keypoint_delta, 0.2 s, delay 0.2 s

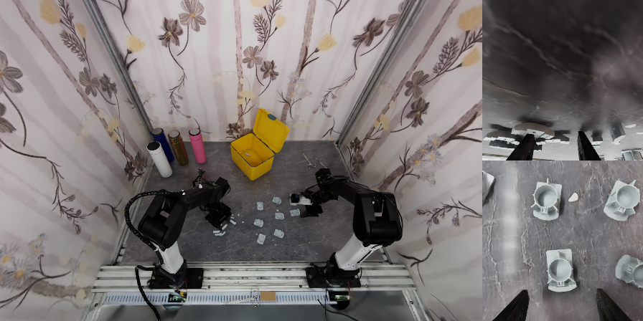R 293 861 408, -43 90 -2, -5 0 100, 65. L -73 881 341, 26 94 -22, 69 -1 73, 41. Camera 897, 1 77 63, 100 -1 0

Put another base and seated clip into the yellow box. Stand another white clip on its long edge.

R471486476476505555591516528 L500500500503500504497500497
